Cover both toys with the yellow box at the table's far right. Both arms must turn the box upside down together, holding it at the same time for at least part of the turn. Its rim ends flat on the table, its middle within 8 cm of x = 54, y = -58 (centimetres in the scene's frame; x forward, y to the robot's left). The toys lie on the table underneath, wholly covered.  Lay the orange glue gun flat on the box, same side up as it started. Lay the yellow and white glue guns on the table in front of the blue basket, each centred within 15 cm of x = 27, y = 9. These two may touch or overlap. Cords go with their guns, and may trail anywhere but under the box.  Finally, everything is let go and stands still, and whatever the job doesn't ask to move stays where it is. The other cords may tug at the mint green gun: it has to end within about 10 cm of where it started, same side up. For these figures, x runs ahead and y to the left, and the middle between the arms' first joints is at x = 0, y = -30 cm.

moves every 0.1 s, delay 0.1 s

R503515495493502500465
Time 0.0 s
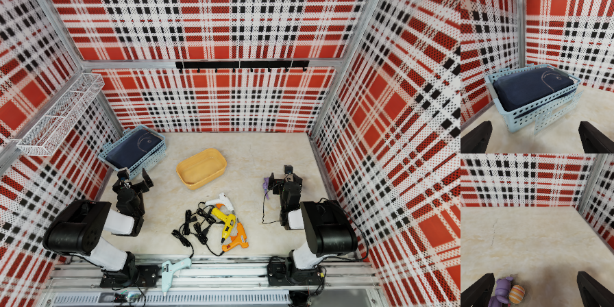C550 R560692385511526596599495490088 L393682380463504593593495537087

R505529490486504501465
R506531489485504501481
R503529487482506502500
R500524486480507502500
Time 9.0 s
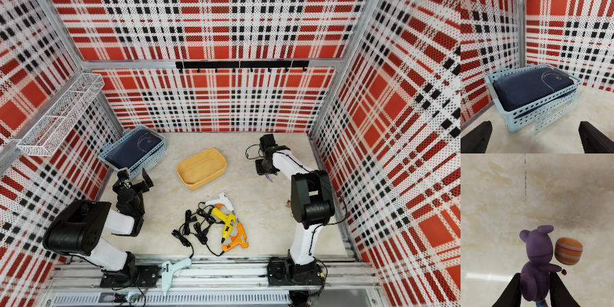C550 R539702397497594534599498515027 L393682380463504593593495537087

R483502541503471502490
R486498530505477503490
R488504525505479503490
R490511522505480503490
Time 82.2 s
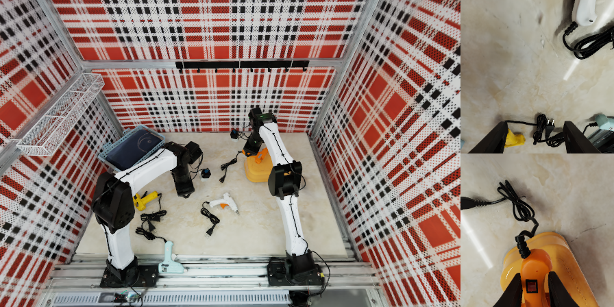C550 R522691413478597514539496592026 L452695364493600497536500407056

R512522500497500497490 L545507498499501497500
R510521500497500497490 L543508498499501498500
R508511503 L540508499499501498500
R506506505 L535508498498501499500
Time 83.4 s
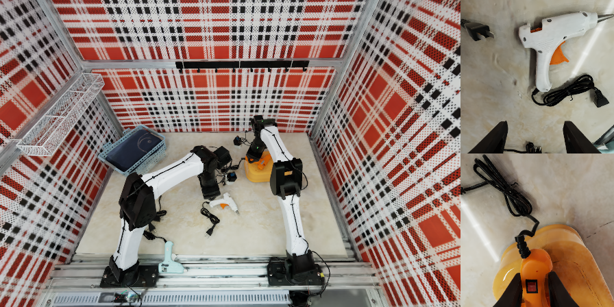C550 R525701411480598506540502592026 L478695362498600500530501405056

R506502502 L512508501499501500500
R505501501 L510508500
R505501501 L507508501
R505501501 L506508503
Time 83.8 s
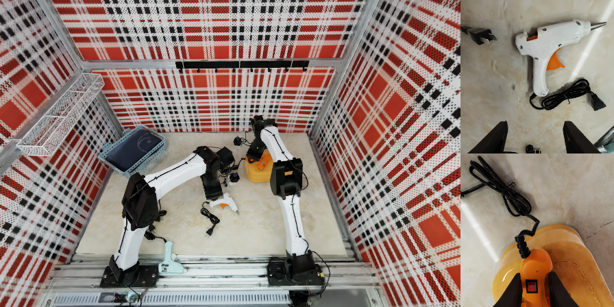C550 R526701411480598507540502592026 L480695361498600501528501404056

R505501501 L504508503
R505500501 L504508503
R505500501 L504508503
R505501501 L503507502
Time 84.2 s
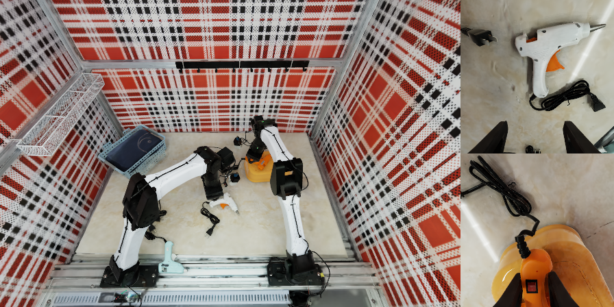C550 R526701411480598507540502592026 L481696361498600501529501404056

R505500501 L502505501
R504500501
R503500501
R502500501
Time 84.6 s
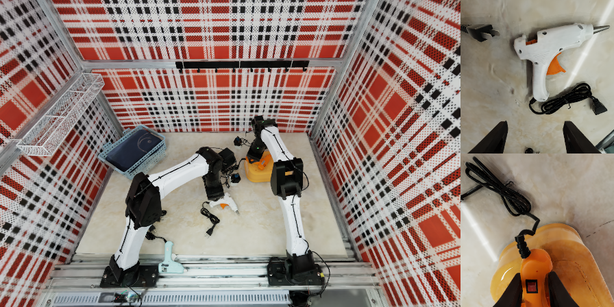C550 R526701411481598507539501592026 L482697362497600500529500404056

hold
hold
hold
hold
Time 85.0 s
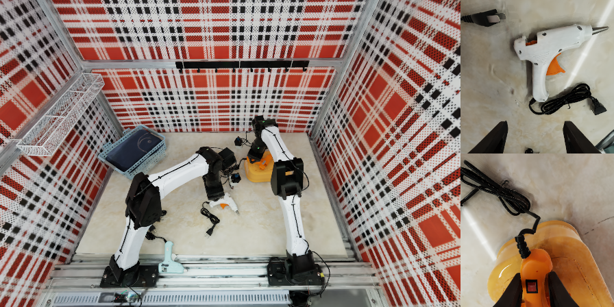C550 R527701411482598507540500592026 L482697362498600500529500404056

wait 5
R499499500499500501524 L505505504501499497493
R499499500499500501524 L509509508503497495493
R499497500500500501522 L509521506503496496500
R499500498 L507531502501496498500
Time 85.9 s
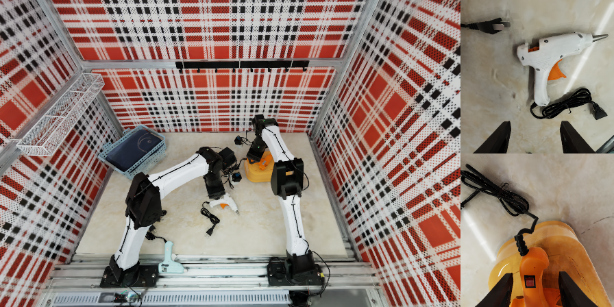C550 R527700412482598509540499592048 L484698363501600502530501405049

R502492495500500501500 L501537498499497500500
R503483494501501501500 L499537497
R510470493503503502500 L498532496499499501500
R516457492505505502500 L499526497
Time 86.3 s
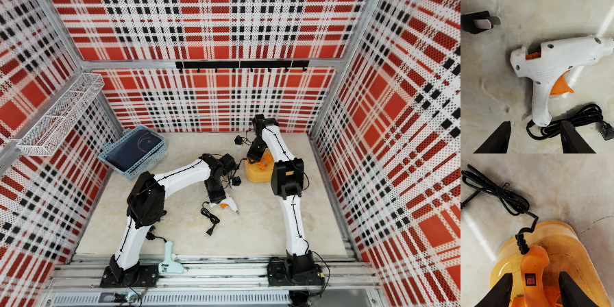C550 R527699411482598509540499592049 L483708362500600500533500405049

R515459493505505502500 L500518499
R522463491504507502500 L499515497500499500500
R525474490501508502500 L498513497
R528481488499509501500 L498513496499500501500
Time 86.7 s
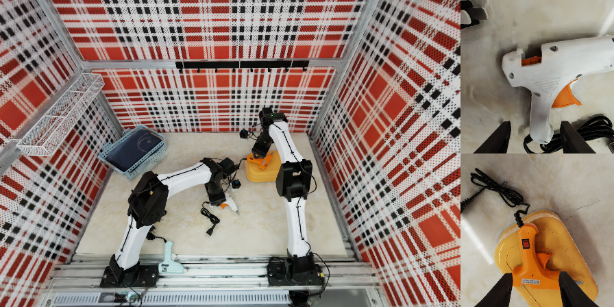C550 R533687410482597516544494590049 L483713362501600501533500406049

R520486492499508501500 L497511496
R516488492499507501500 L497510496
R514489492499506501500 L496509495
R514489492499506501500 L496509495
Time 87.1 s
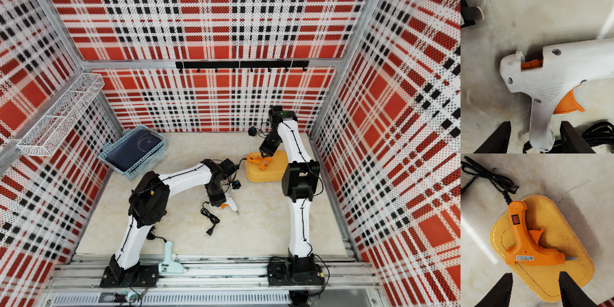C550 R541684409483597516551495586049 L484715362501600501534501406049

R512488492500505501500 L496509495
R512489493500505501500 L496509495
R511490494500505501500 L496508495
R509491495500504501500 L495509494498500502500
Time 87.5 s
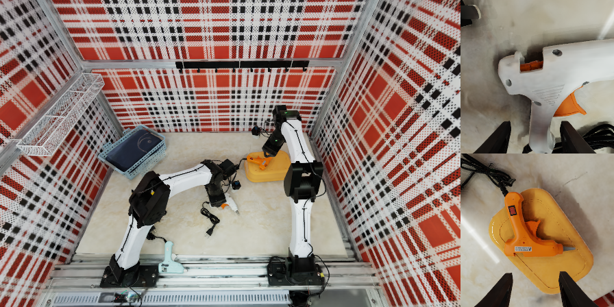C550 R545683408483597516554495584049 L483716362501600501534501406049

R509491495500504501500 L495508494498500502500
R509490495501504501500 L495508495498500502500
R506490496501503501500 L496508495498500502500
R503490496 L496508495
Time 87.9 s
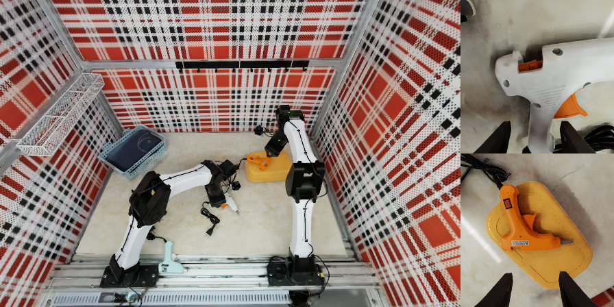C550 R548682408484597516556496583049 L483716362500600501534500406049

R501492497 L496507495
R500492497 L496505495
R500492497 L496504495
R500493497 L496504495
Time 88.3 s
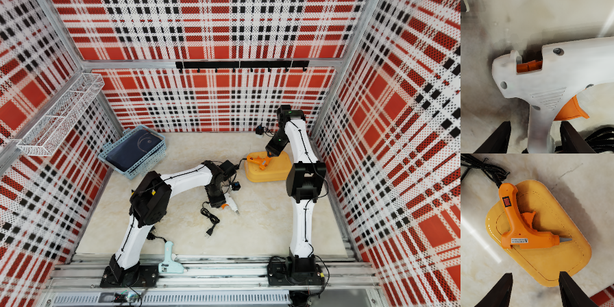C550 R548681408484597517557496582049 L483717362500600500534500406049

R500495498 L497504496
L498502498
R499503499 L500500499
R499503500
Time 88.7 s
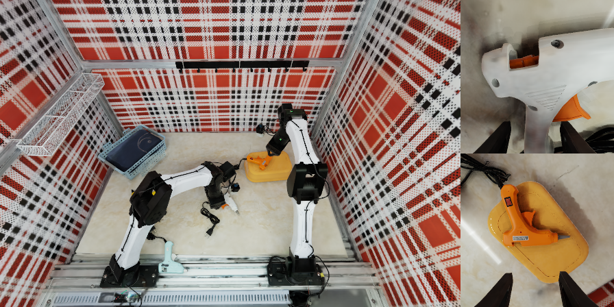C550 R548679407484597518558495581049 L482718361499600499534499406049

R499503500
hold
hold
L500499500500500500460
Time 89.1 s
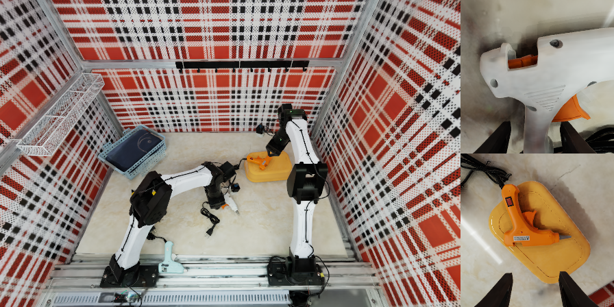C550 R548679407483597518558495581049 L482718361499600499534499406049

L500499500500500500460
L500499500500500500469
L500499500500500500475
L499499500500500500475
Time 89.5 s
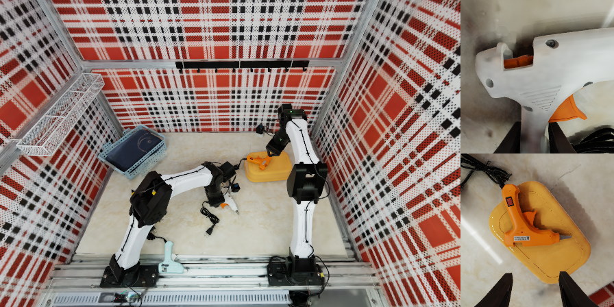C550 R548680407483597517558496581049 L482718361499600499534499406026

L499499500500500500475
L500499500
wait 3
L496493497498499502490
L491486492497497504490
L489469491497494504490
L490453493498490503490
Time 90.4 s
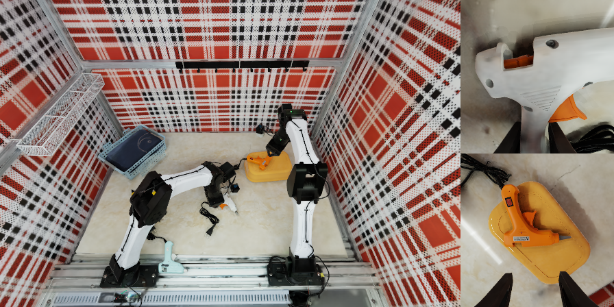C550 R548680407483597518558495581049 L481718359496600496535498406026

L493435499503485497490
L495421505508481492490
L487416503510478490490
L479418500510476489490
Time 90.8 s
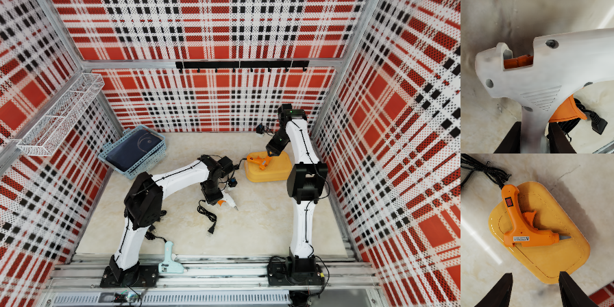C550 R548680407483597518558495581049 L479704358497600497546499411026

L469427498509474490490
L463436496508473491490
L457449493507473492490
L452457492506473494490
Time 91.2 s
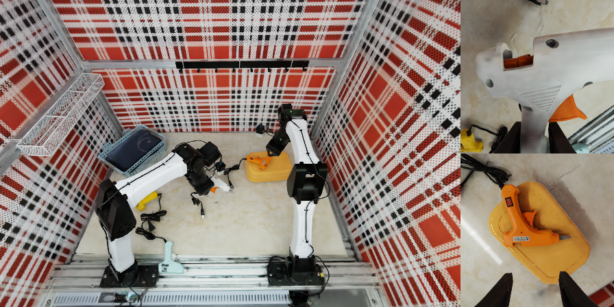C550 R548680407483597518558495581049 L471682357508599508566501425026

L451468492505476495490
L452475494505478496490
L457482494505481497490
L458487494504483498490
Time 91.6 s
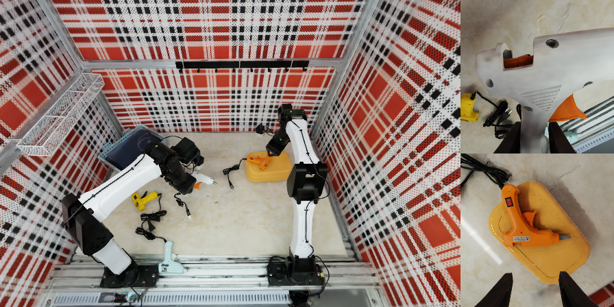C550 R548680407483597518558495581049 L456673353509599512582499443026

L457489494505484498490
L454491494505484499490
L466491497505488499490
L467491497505489500490
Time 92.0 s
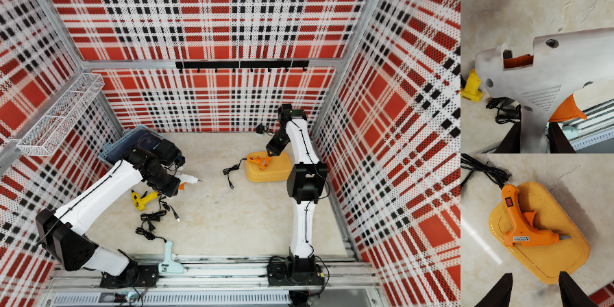C550 R548680407483597518558495581049 L443671350508599514590498457026

L464494496504488500490
L456496494503486500490
L466494495504489500490
L467494496505490500490
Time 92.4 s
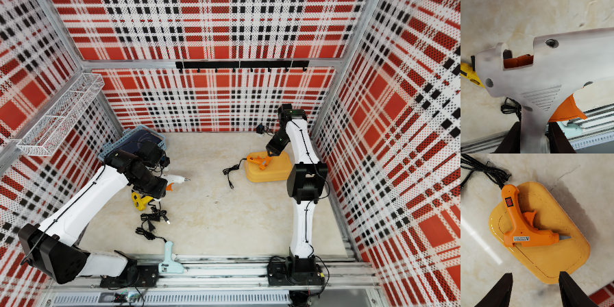C550 R548680407483597518558495581049 L431671348506599515595498470026

L464496496505489500490
L456497495504487500490
L455499496505486499490
L457502496505487499490
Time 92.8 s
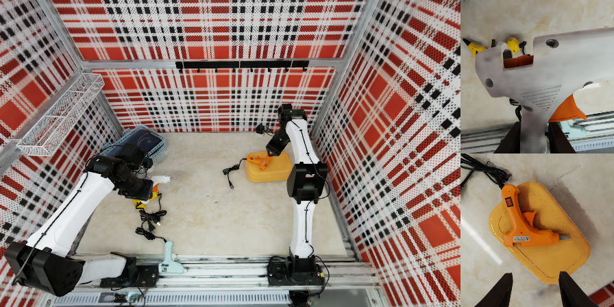C550 R548680407483597518558495581049 L419671345504598517599499486026

L460505496504487500490
L462509499504487500490
L463513501504487500490
L464516501504488500490
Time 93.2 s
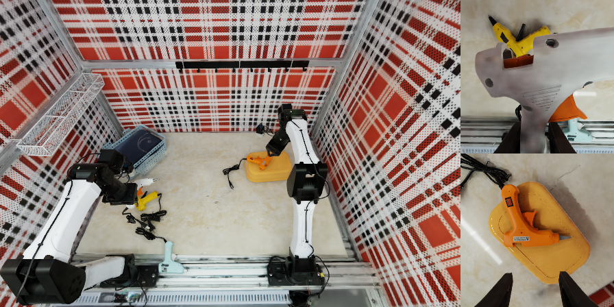C550 R548680407483597518558495581049 L406675342501599516600498505026

L466518501503488500490
L467520501503489501490
L467522501503488501490
L475515504503492501490
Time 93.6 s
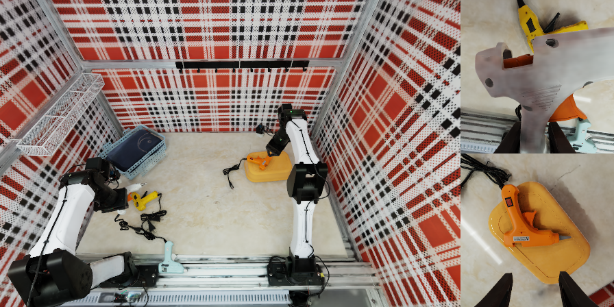C550 R548680407483597518558495581049 L395683339500599513597497522026

L475516504502492501490
L472520503501491501490
L466527499500488501490
L474520501500492502490
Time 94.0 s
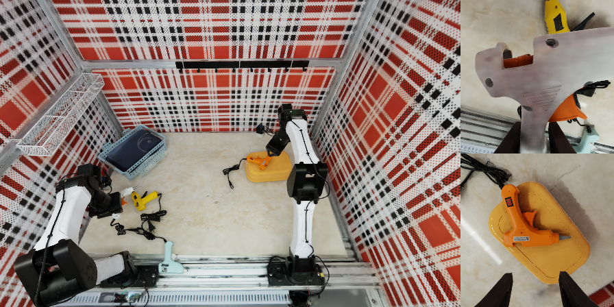C550 R548680407483597518558495581049 L387690337499599510594497535026

L474519501501492502490
L471521500500491502490
L466527495498487501490
L466532494497487501490
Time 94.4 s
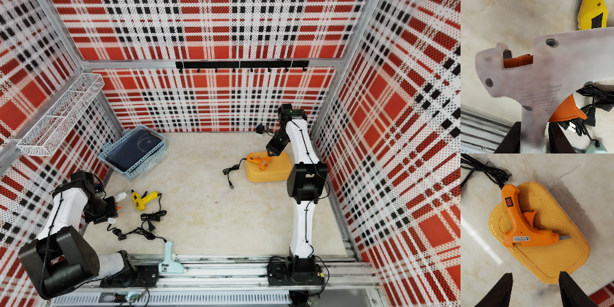C550 R548680407483597518558495581049 L380697335500600507588497547026

L468531494497489501490
L472525497499491502490
L478522499500494503490
L483520500500497503490
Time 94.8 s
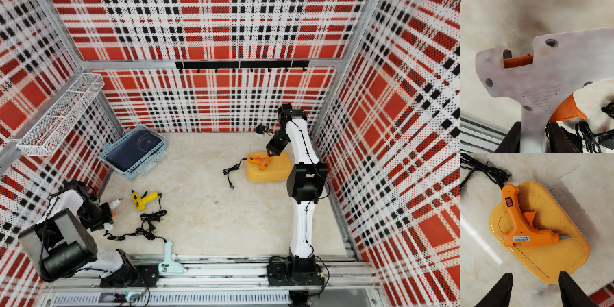C550 R548680407483597518558495581049 L373707332503600501581497558026

L487518500500499503490
L489516499499499503490
L491513499
L493512498
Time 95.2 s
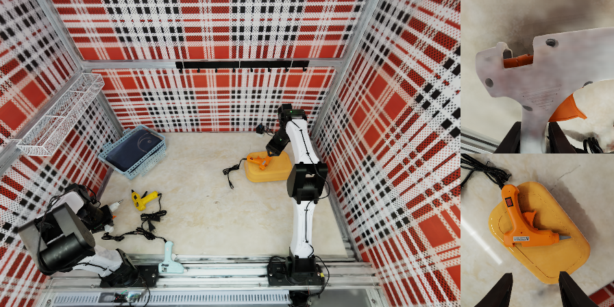C550 R548680407483597518558495581049 L371713332503600501580497560026

L493508498
L493508498499500502490
L493508498
L494508498
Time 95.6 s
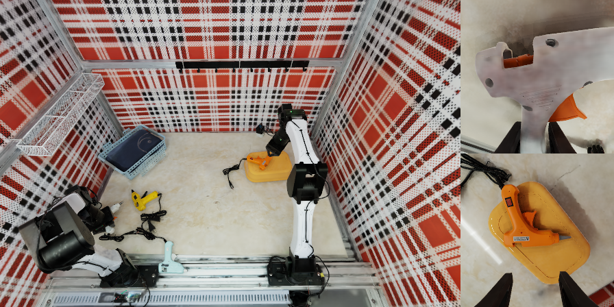C550 R548680407483597518558495581049 L371715332502600501580497560026

L496508496
L496507496499501501490
L495505497
L495503498
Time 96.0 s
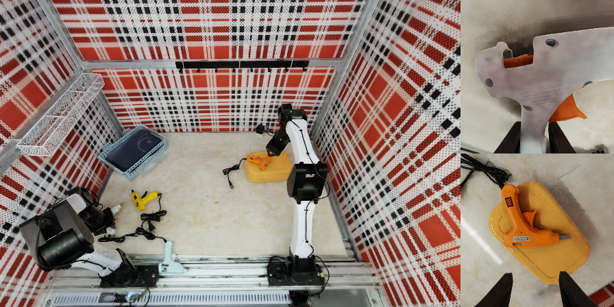C550 R548680407483597518558495581049 L371717331503600500579497561026

L495502499
L495501499
L495501499
L495501498
L496501498
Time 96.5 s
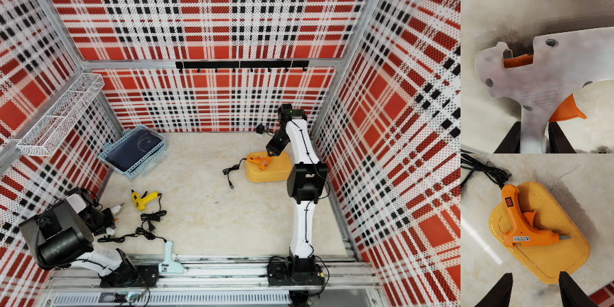C550 R548680407483597518558495581049 L371718331503600501580497560026

L498501499
hold
hold
hold
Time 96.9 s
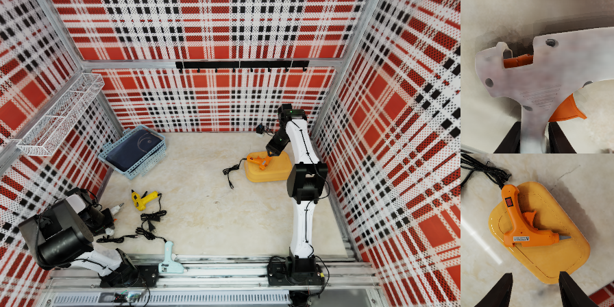C550 R548680407483597518558495581049 L370718331502600500580498560026

hold
L501500500500500500524
L501500500500500500524
L501500500500500500521
hold
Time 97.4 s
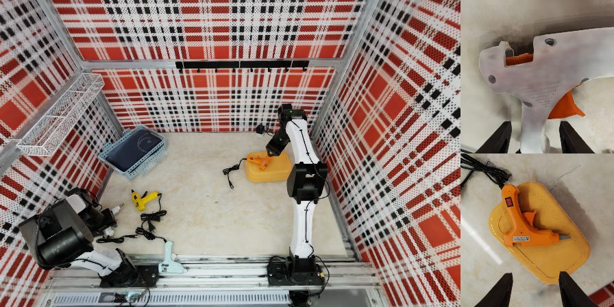C550 R548680407483597518558495581049 L370718331501600500580499560048

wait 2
L502497497498499499500
L504495495497499498500
L507487492496500497500
L508479490495500496500
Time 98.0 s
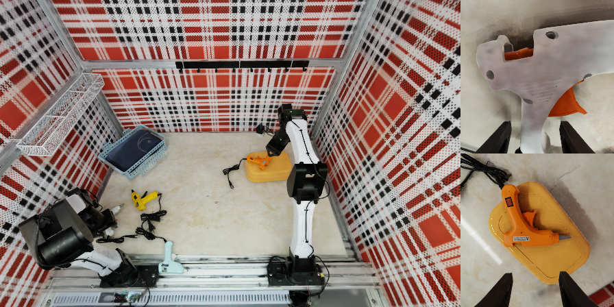C550 R548680407483597518558495581049 L371718329503600498580499560048

L506466492497499497500
L504457495
L504452496
L505451496501500500500
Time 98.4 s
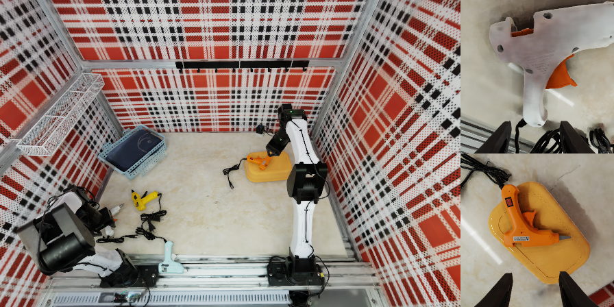C550 R548680407483597518558495581049 L372710328504600496580499560048

L506457494501500500500
L507462494501500501500
L506470495501500501500
L503476497502500501500
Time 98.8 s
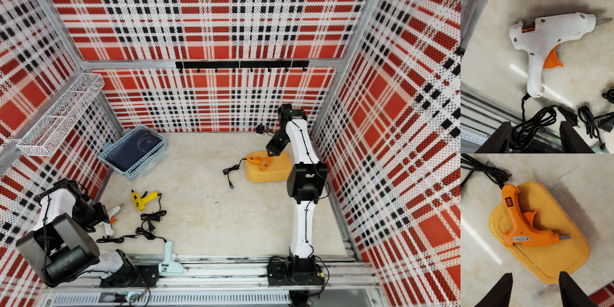C550 R548680407483597518558495581049 L372698327503600498580499560048

L501483498
L501488499
L500490501
L500491502
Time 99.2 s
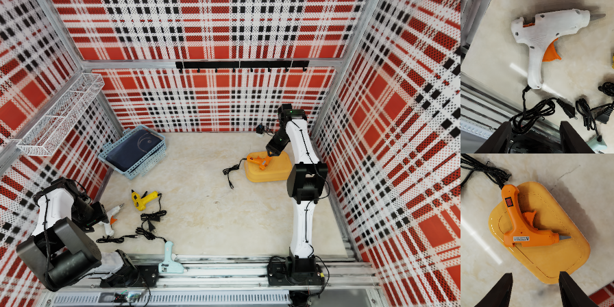C550 R548680407483597518558495581049 L373695326503600498580499560048

L499491503
L499491503
L499492502
L500495501
